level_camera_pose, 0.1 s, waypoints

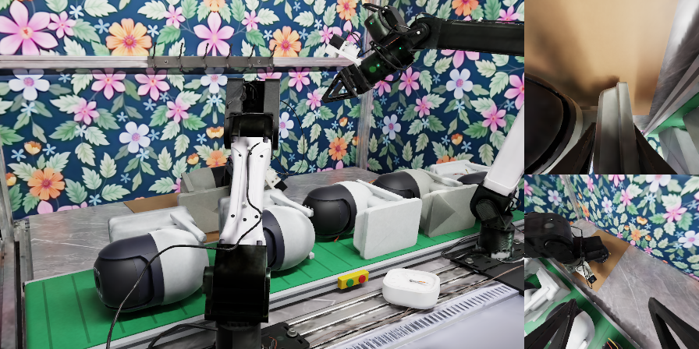R 170 94 1029, -76 57 32, 38 0 92, 95. L -71 331 955, -41 91 -7, 30 6 -95, 40. Camera 411, 0 27 96, 100 -1 0
R543523507424557532538500592095 L482583489459591493530506405040

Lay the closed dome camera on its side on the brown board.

R542524507425558532539500592096 L479579485452587488529503404000
